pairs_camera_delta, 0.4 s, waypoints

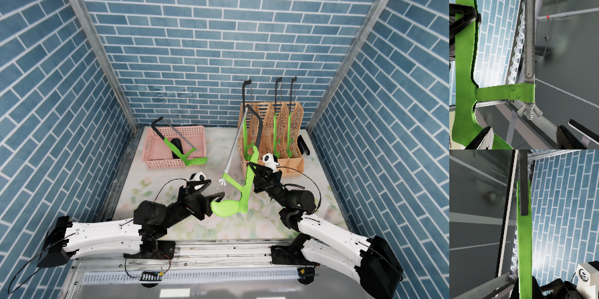R 85 53 598, -71 -67 -22, -59 39 71, 8. L -29 112 516, 80 -54 -27, -60 -65 -48, 59. Camera 882, 5 -62 -78

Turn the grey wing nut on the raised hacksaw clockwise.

R: position x=-2 y=+1 z=+2 rotation rx=+0.5 ry=-1.1 rz=+0.1 grip=-8 | L: position x=+7 y=-8 z=-10 rotation rx=+0.6 ry=+1.6 rz=-1.6 grip=-9
